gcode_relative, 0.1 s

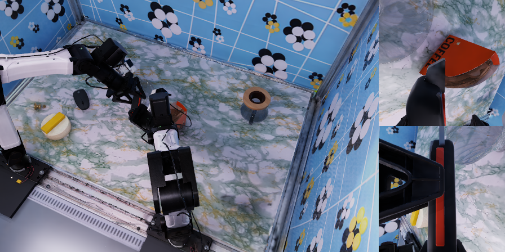R 278 -10 140, 28 83 -48, 19 -54 -82, 20. L 331 4 158, 18 -56 -81, 28 -76 59, 56. Camera -190 -422 1011, 49 21 -85, 40 -92 0

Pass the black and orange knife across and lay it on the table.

T1 G91 G1 X-0.2 Y-0.2 Z-0.4 A-0.1 B0.2 C0.0 S7.8
T2 G91 G1 X-0.2 Y-0.4 Z0.3
